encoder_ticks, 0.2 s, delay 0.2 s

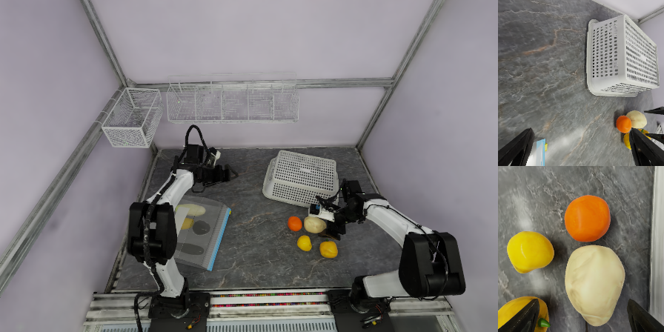R joints 2 82 48 -48 -25 -73, 253 -224 74, 12 44 -89, 97 -23 2, 87. L joints -7 102 78 -31 36 -14, 429 156 164, 39 -63 -67, -21 -77 60, 95. Camera -116 78 886, 64 -2 -77, -2 -100 0
2067,2985,2598,1505,1759,1216,87,1974,3209,2937,1692,2453,1887,95

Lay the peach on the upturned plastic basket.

2119,3054,2547,1681,1768,1287,88,1974,3209,2937,1692,2453,1886,96
